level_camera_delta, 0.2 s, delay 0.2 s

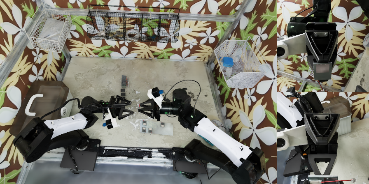R 25 642 307, -98 19 10, 15 27 95, 28. L -29 652 312, 98 -17 -9, 14 95 -28, 64. Camera 926, 1 85 52, 100 -2 0

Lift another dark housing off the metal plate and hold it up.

R492501500500500500487 L500500500500500500501
